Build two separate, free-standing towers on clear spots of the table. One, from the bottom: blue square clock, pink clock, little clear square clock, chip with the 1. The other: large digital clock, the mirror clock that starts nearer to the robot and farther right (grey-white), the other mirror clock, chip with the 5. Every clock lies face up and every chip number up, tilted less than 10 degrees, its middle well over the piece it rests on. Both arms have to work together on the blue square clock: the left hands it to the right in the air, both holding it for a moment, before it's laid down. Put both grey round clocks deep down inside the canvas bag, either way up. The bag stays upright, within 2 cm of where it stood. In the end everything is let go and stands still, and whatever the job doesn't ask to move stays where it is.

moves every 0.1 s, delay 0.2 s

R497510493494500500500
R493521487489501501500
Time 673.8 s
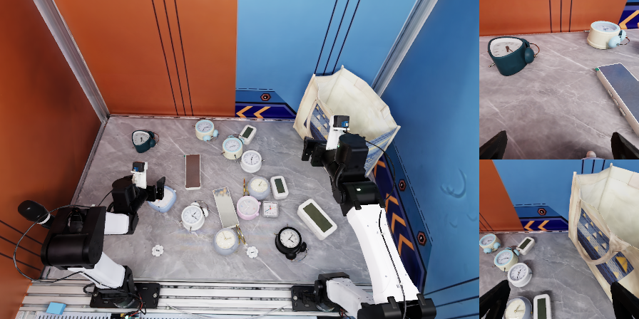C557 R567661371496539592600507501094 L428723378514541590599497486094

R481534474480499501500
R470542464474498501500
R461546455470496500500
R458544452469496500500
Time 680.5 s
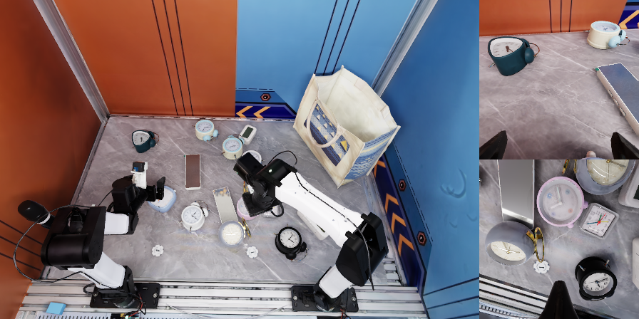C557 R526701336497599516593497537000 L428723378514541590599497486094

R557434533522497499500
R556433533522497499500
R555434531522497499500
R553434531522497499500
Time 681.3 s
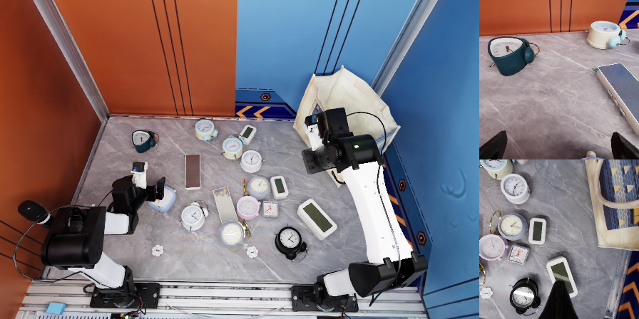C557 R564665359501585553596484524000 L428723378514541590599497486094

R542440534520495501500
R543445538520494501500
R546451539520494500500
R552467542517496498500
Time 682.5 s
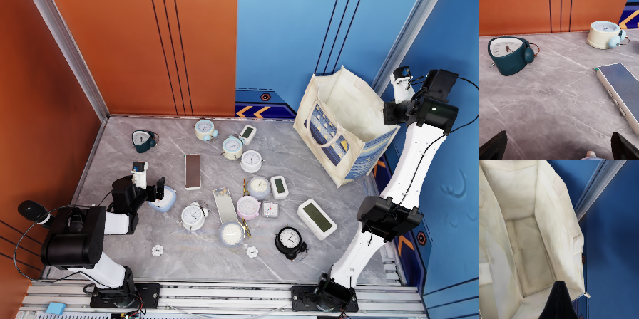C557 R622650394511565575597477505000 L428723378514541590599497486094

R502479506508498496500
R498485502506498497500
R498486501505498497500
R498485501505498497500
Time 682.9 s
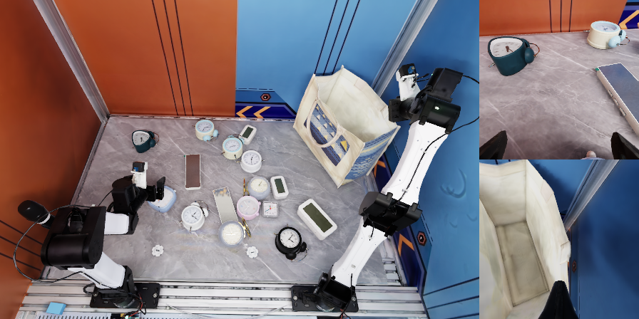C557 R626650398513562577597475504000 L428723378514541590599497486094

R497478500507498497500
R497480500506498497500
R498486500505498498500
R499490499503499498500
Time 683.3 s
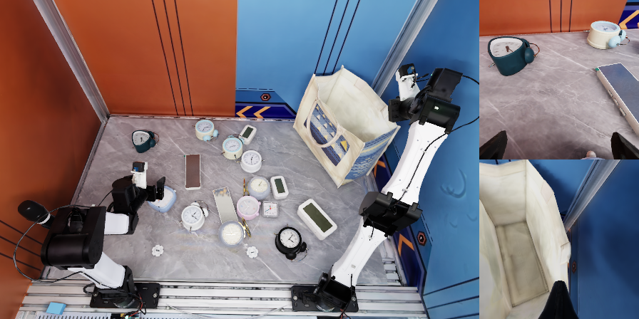C557 R626649398513561578597474504000 L428723378514541590599497486094

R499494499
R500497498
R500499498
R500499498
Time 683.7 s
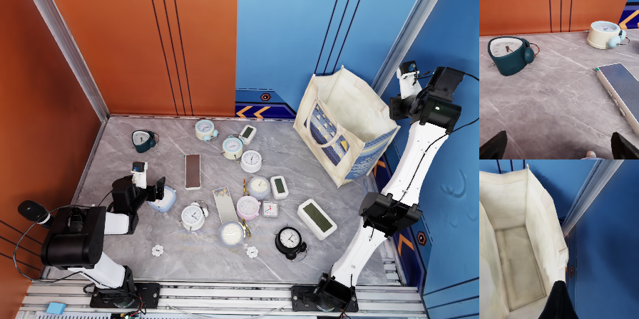C557 R626647398513559580596472505000 L428723378514541590599497486094

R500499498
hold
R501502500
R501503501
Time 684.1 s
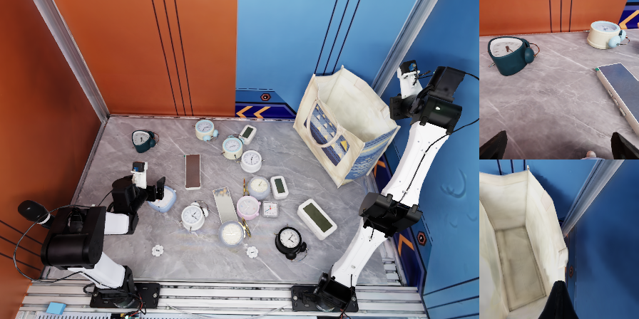C557 R625646398513558580596472505000 L428723378514541590599497486094

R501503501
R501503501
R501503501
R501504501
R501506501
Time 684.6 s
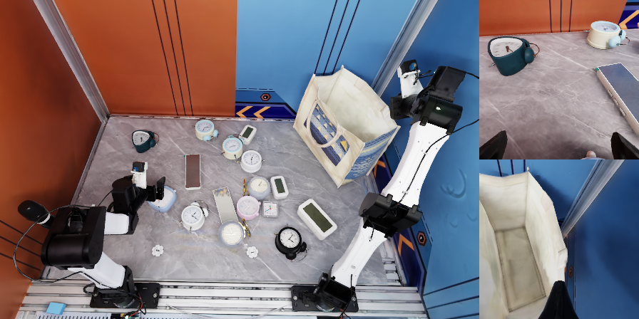C557 R625645398513557581596472505000 L428723378514541590599497486094

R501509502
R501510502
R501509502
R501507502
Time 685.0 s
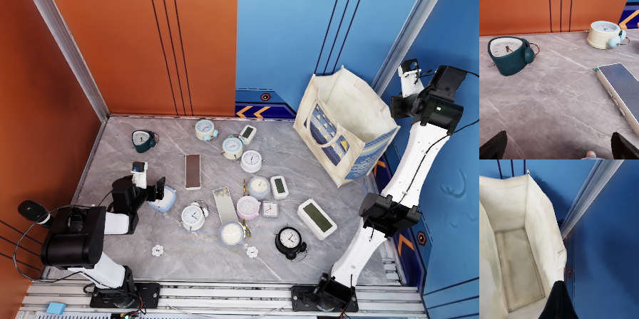C557 R625644397513557581596471504000 L428723378514541590599497486094

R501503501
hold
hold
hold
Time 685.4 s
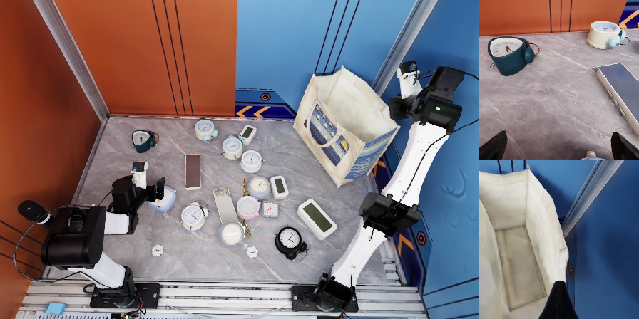C557 R625646398513558580596472505000 L428723378514541590599497486094

hold
R495501496499500499514
R490503492497500499505
R472506478493499498500
R454498465492498497500
R435494454491496496506
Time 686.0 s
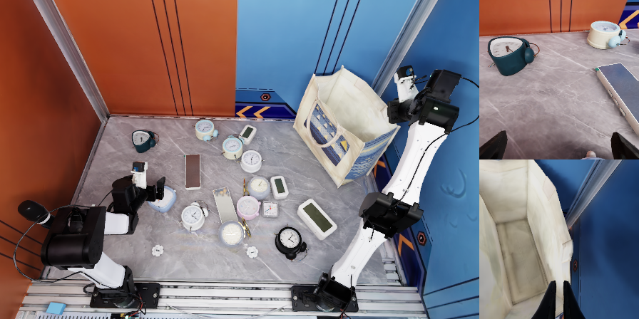C557 R625653397512564576597475506004 L428723378514541590599497486094

R430492451492496496506
R433503451490497497507
R438515453487499499505
R442526456486501500500
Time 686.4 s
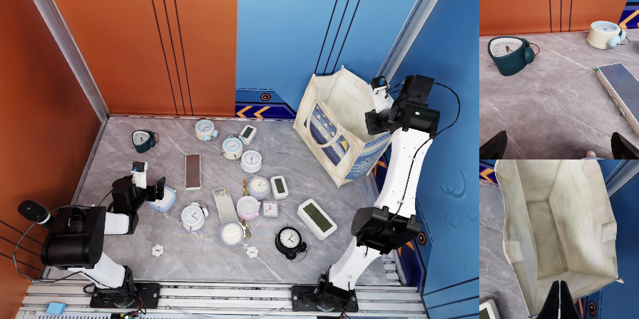C557 R605655385509573568595474516003 L428723378514541590599497486094

R443531457486502501500
R445534456486503501500
R446533457487503501500
R447534458487504501505
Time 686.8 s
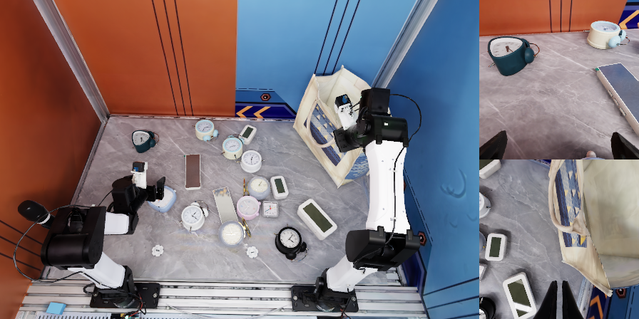C557 R583665373506583555594477526005 L428723378514541590599497486094

R447536458487504501505
R447537458487504502505
R448538458487505502500
R448537459486505503500
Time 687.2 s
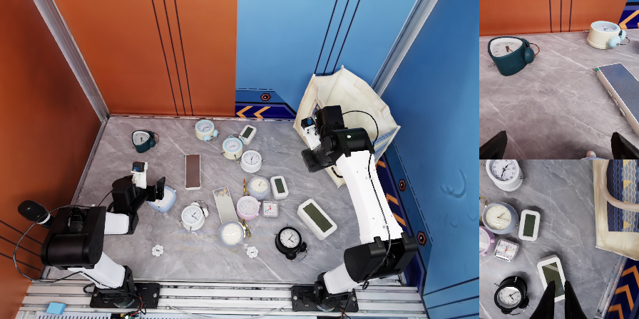C557 R562678361503592540593482533010 L428723378514541590599497486094

R447537459486505503500
R446538460485505503500
R444544459483505502500
R444545460483505502505
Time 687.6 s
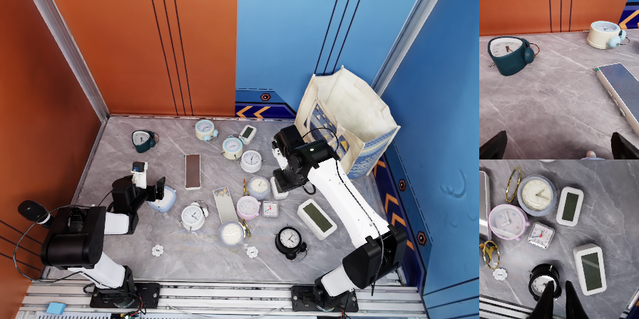C557 R543690349501596526592489538012 L428723378514541590599497486094

R444544460483504502505
R452537466486504502500
R459531470488503501500
R474521478491502500500
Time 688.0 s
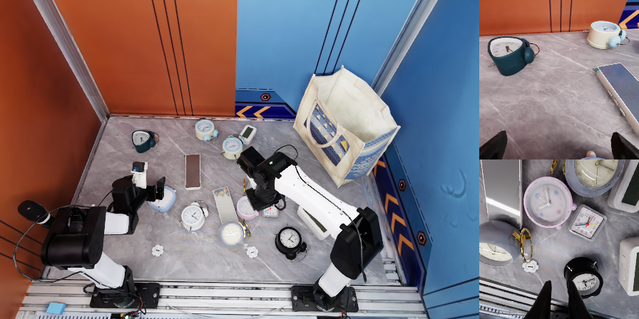C557 R525705337502600509591495541016 L428723378514541590599497486094

R484514484494501499500
R493506490496502500500
R497501493
R500499494
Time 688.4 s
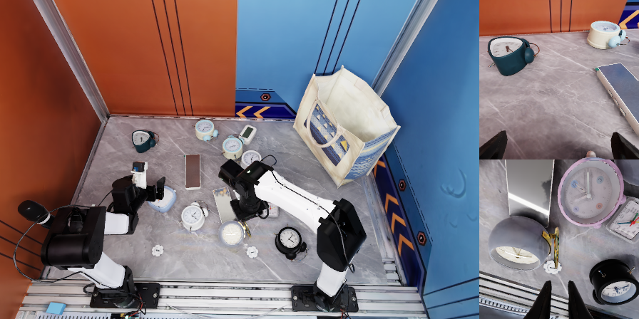C557 R515713332502600500591498542016 L428723378514541590599497486094

R501499494
R501499494
R501499494
R501499495
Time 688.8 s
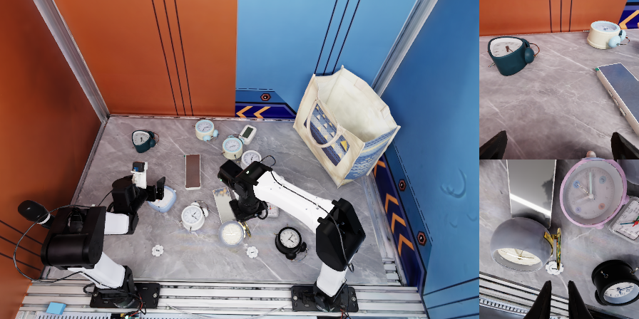C557 R515713332501600500591499541016 L428723378514541590599497486094

R501499496
R501499497
R502499497
R502499498
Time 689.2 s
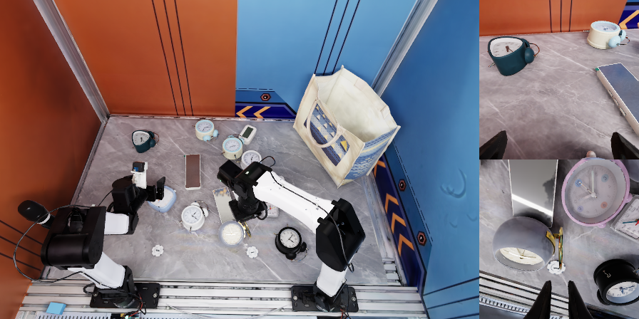C557 R514713331501600500592499540016 L428723378514541590599497486094

hold
hold
hold
hold
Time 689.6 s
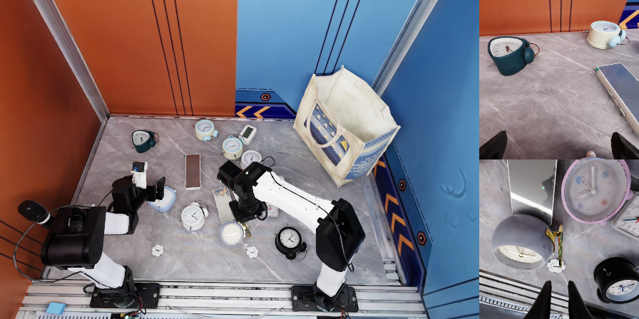C557 R515713331502600499592499540016 L428723378514541590599497486094

R497505503502500501500
R494512505503501503500
R494525505503502503500
R494533504503503503500
R495532504503502503500
R494528504502501502500
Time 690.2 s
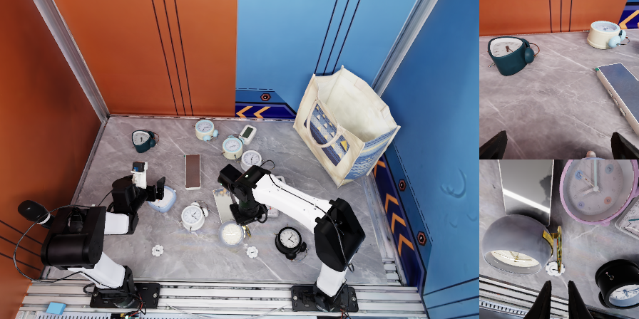C557 R516718330502600498592499539016 L428723378514541590599497486094

R495521504
R497518503501500500500
R498513502
R497509503
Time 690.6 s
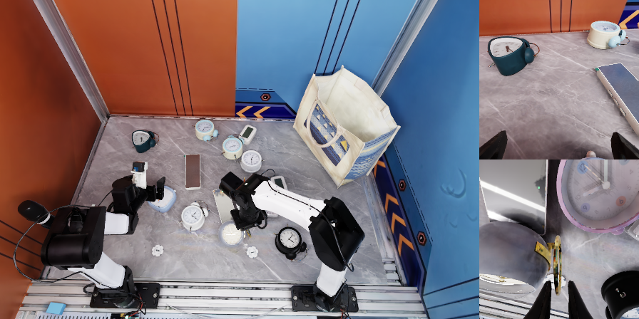C557 R516726329502600499593499538016 L428723378514541590599497486094

R497507503
R497506502
R498506502
R498505502
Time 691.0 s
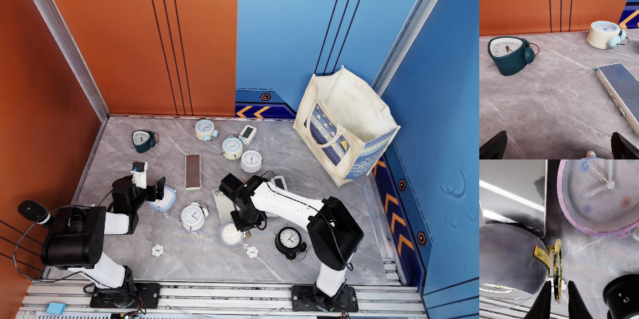C557 R516727329502600499592499538016 L428723378514541590599497486094

R499505502
R499503501
hold
hold
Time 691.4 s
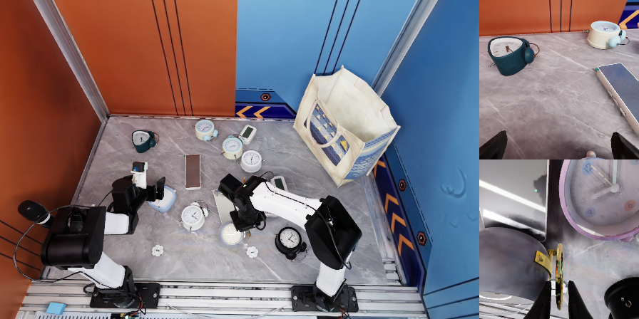C557 R515728329502600498592499538016 L428723378514541590599497486094

hold
hold
R501500500500500500484
R501500500500500500484
hold
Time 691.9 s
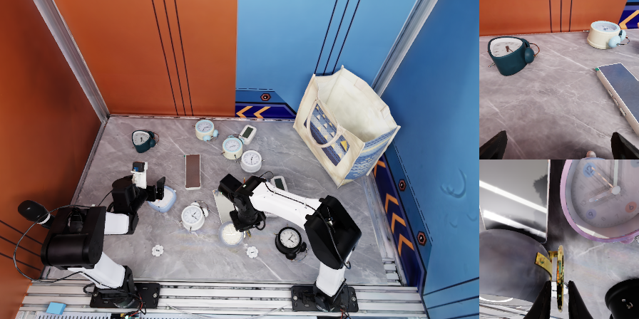C557 R515728330502600499593499538010 L428723378514541590599497486094

hold
hold
hold
R500494501
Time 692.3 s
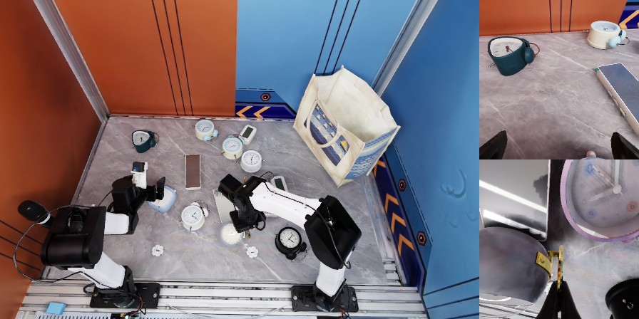C557 R515729329502600498593499538003 L428723378514541590599497486094

R499489502
R498474502
R497460503501500501498
R497452504
R499451501
R503460498
R505466496
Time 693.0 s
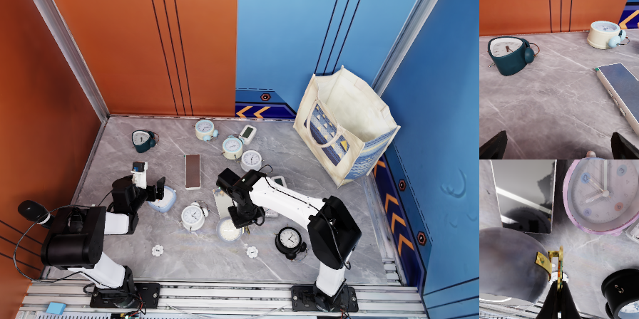C557 R514721330502600498593499538003 L428723378514541590599497486094

R504475497
R503480498
R500483501
R499483502502500503498
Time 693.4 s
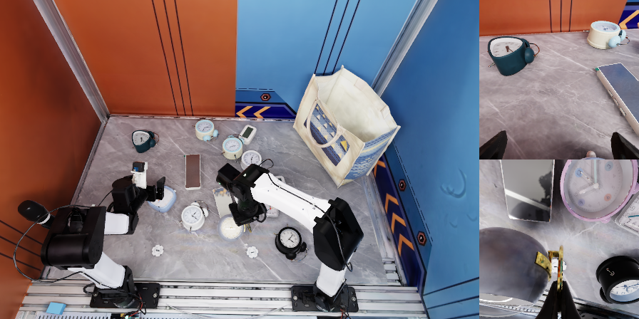C557 R515715329504600497593498538003 L428723378514541590599497486094

R498483503503500503498
R497483503503500503498
R498486503503500503498
R499491501
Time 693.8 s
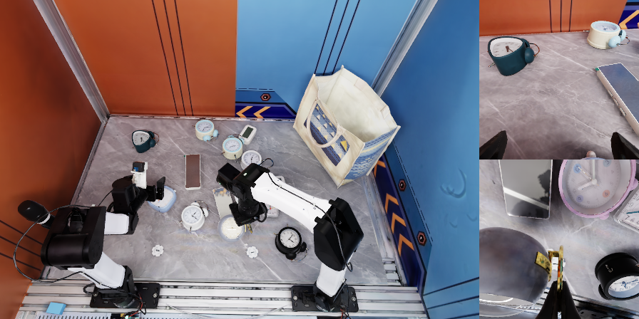C557 R515714329504600497593498538003 L428723378514541590599497486094

R500497500
hold
hold
hold
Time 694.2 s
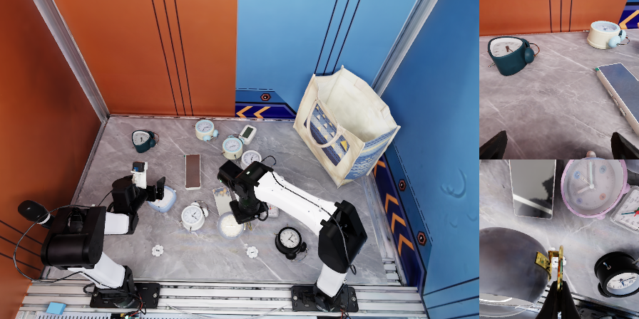C557 R515711329501600499593499538003 L428723378514541590599497486094

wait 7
R504496504501500500498
R509491507503500500498
R522477516508500500498
R535464522512500500498
R546451529516500501498
R551445531518499500498
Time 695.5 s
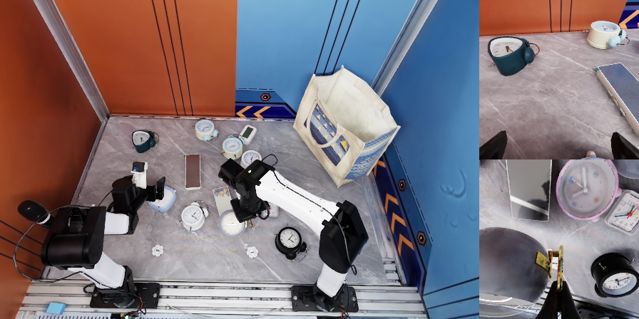C557 R517709332502600502593498537003 L428723378514541590599497486094

R552446530518498499498
R552450529517497497498
R551452528517497496498
R550452529517497496498
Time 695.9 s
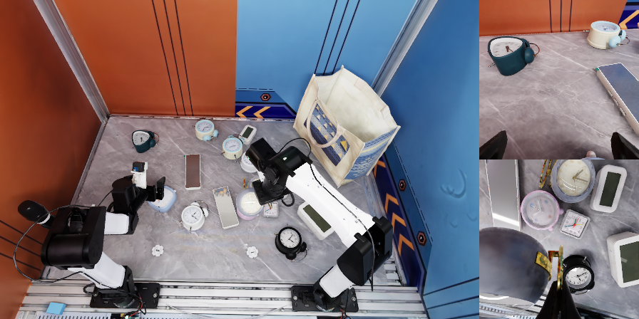C557 R532692342499598520594494533003 L428723378514541590599497486094

R549450529517497497498
R549449529518497497498
R548449529518498498498
R546449529518497498498
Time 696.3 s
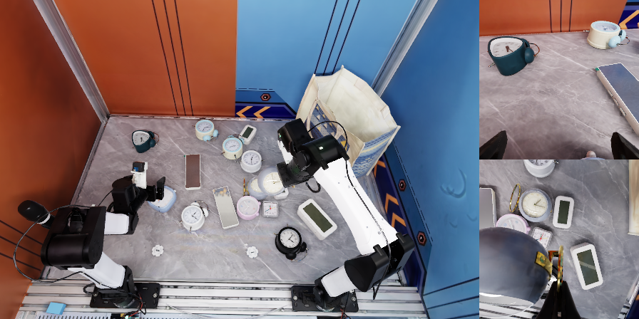C557 R548677351501593537595487529003 L428723378514541590599497486094

R545449530518497499498
R543449531519497499498
R540451534518497500498
R537453537518497501498
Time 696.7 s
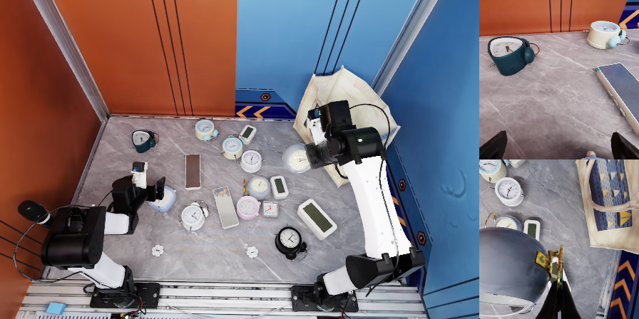C557 R566661359505584553595480522003 L428723378514541590599497486094

R537454541518496501498
R538455542518496501498
R542460545518495500498
R545467547518495499498
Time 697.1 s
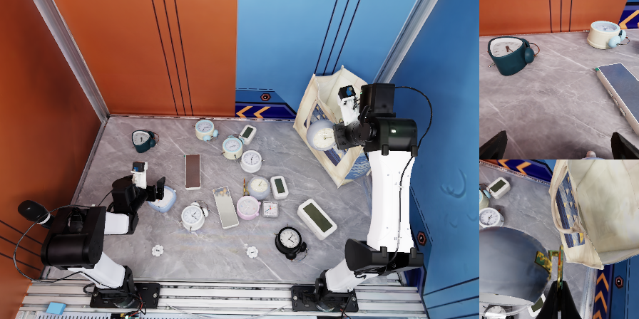C557 R581646368508575566596477516003 L428723378514541590599497486094

R550481549515497497498
R553489552514498496498
R555499552512499495498
R557506550511501494498
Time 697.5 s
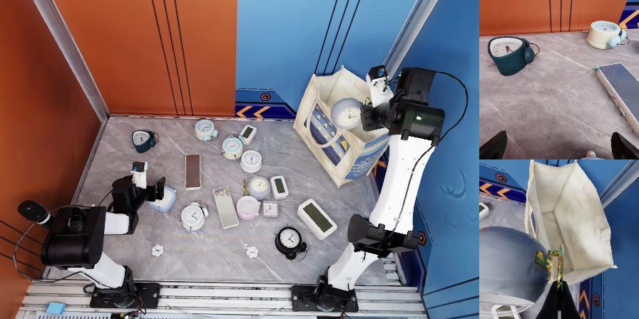C557 R599639380510566574596474510003 L428723378514541590599497486094

R551508544509501494498
R546506540508501494498
R533500532508499496498
R524496525508499497498
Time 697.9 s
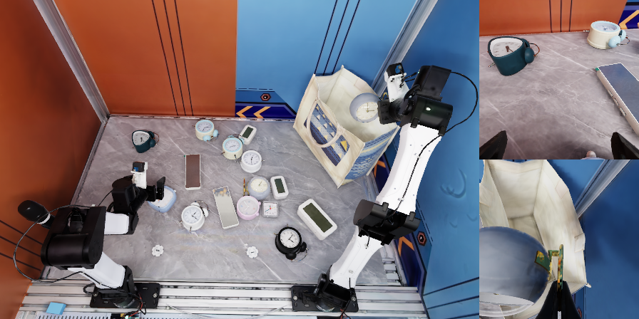C557 R617646392517564575595470504003 L428723378514541590599497486094

R512492515508498498498
R505489511507497498498
R503489510507497498498
R502488508507497498498
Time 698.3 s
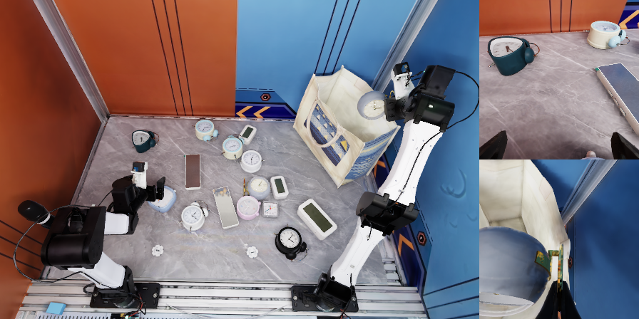C557 R624649397519563575595469502003 L428723378514541590599497486094

R502491508506498499498
R502491508506498499498
R502489506506498499498
R502490504505499499498
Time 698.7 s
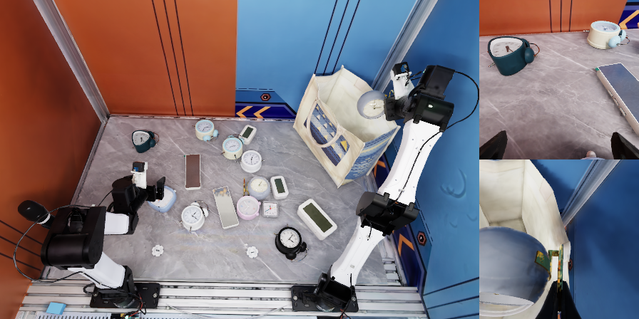C557 R624649398518562576595468503003 L428723378514541590599497486094

R501493502503499499498
R500496500
R499497499
R500498498
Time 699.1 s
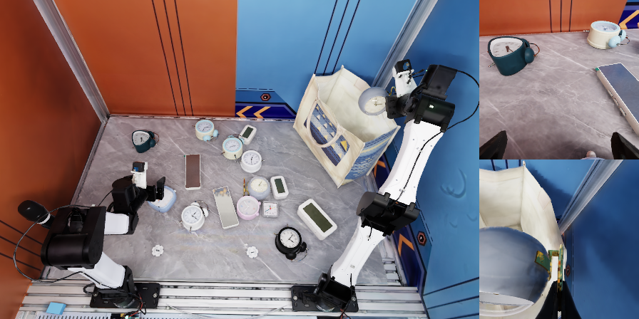C557 R625647400518559579595467503003 L428723378514541590599497486094

R500498498
R500498498
R500498498
R500498498
R500498498
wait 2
R500504500
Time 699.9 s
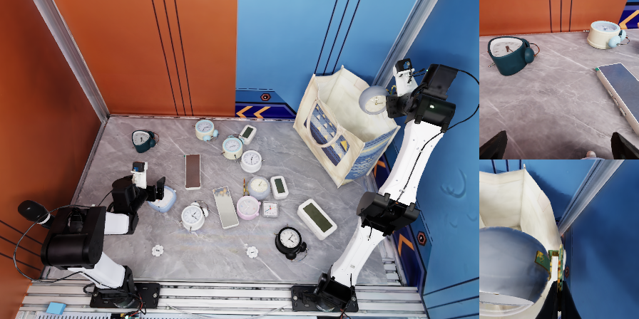C557 R625646399518558580594467503003 L428723378514541590599497486094

R500504500
R500504501
R500503501
R500502501
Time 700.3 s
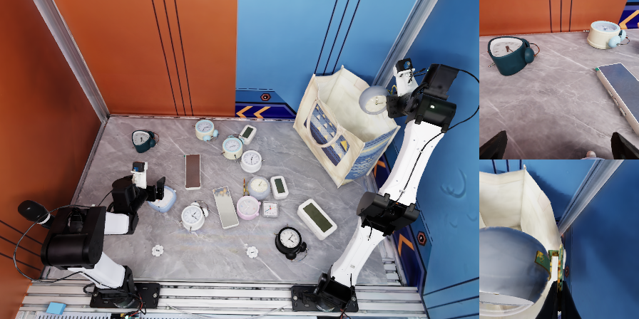C557 R624645399518558580594467503003 L428723378514541590599497486094

R500503501
R501508504498500498498
R502512507497500496498
R501523512494500493498
R502530517492500491498
R498539522489500490498
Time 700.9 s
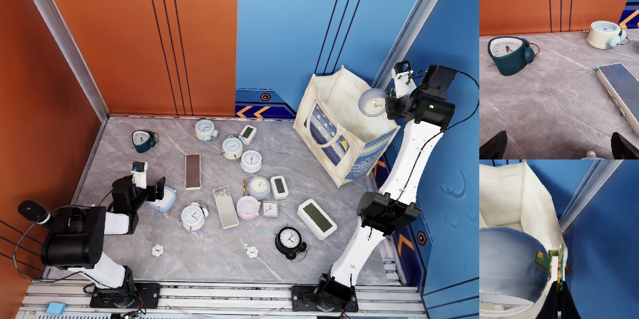C557 R625649399518560578594466504003 L428723378514541590599497486094

R496543525488500489498
R497554529486500489498
R499561530485501490498
R499563529485502491498
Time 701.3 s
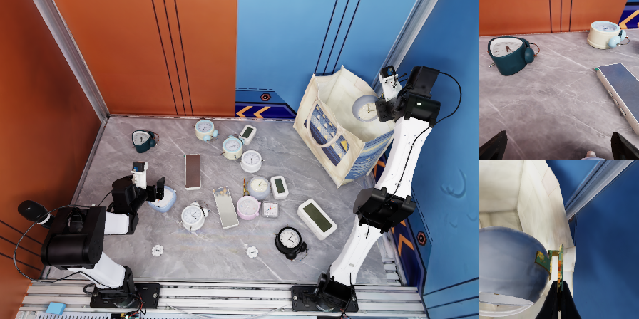C557 R623657404522566572591460509003 L428723378514541590599497486094

R498561528486502491498
R497556525488501491498
R496550524490501491498
R496545521491500493498
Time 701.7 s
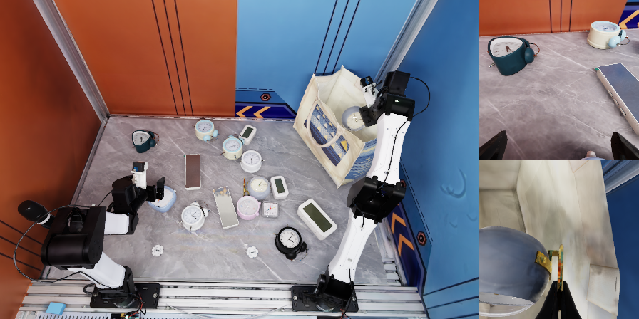C557 R621676412527575560588456516003 L428723378514541590599497486094

R495547519491499494498
R497548514491497497498
R497547509492496500498
R499545506492496501498
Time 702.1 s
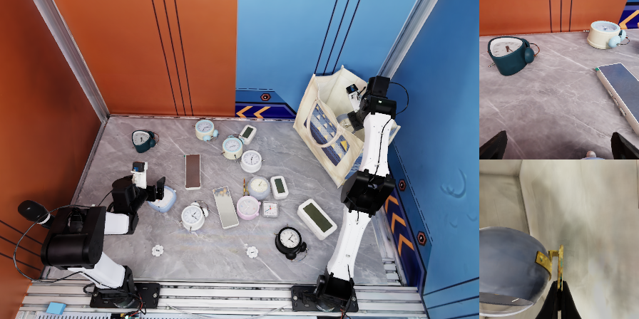C557 R619689418529579554586453522003 L428723378514541590599497486094

R501547504492496502498
R502546504492496502498
R501547502491497502498
R502545502491499501498
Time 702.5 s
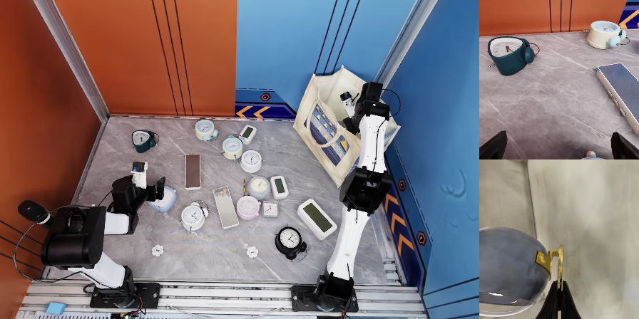C557 R618698419527582550585455528003 L428723378514541590599497486094

R502545500491500500498
R502539499492500500498
R501534499493500500498
R501527499494500499498
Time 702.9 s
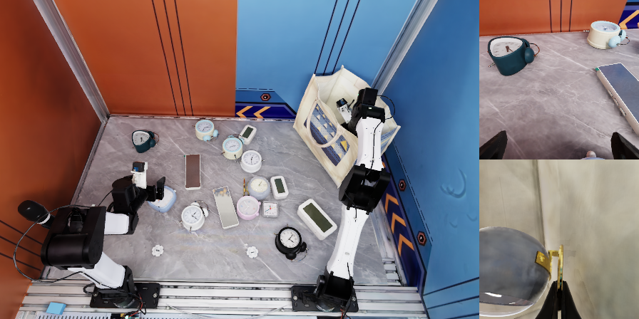C557 R618707419524586546585459532003 L428723378514541590599497486094

R501523499495500499498
R501520498495500499498
R501518498496500499498
R501519498495500499498
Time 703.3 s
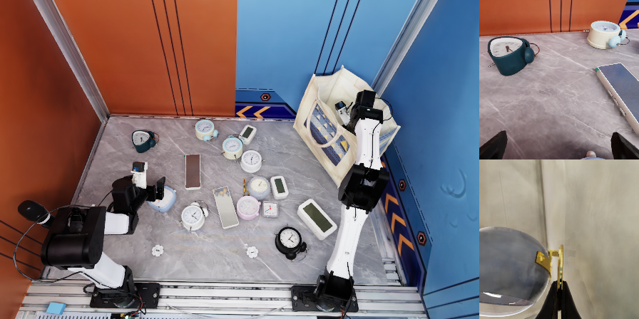C557 R619710420524586544585459533003 L428723378514541590599497486094

R501519497495501499498
R501516497496501500498
R501510497
R500504498
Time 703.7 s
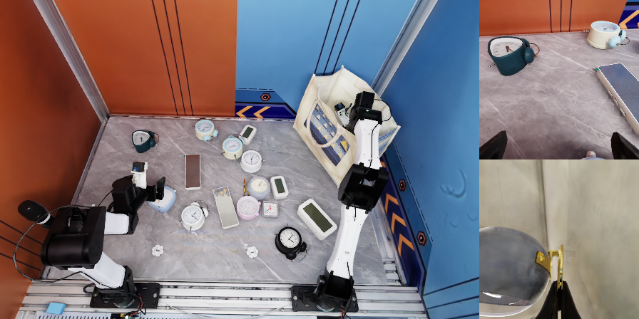C557 R619713420525587543585459533003 L428723378514541590599497486094

R500502499
hold
hold
hold
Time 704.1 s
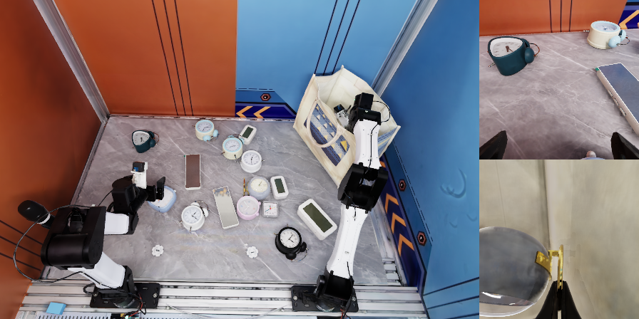C557 R619715419525588542585460534003 L428723378514541590599497486094

hold
R500500499500500500514
R500500499500500500511
R500500499500500500508
hold
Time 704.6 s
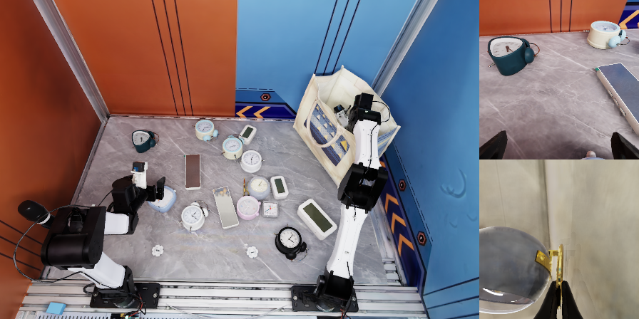C557 R619715419524588541585460534009 L428723378514541590599497486094

R500498500
hold
R500490499501500500500
R500480500504500500500
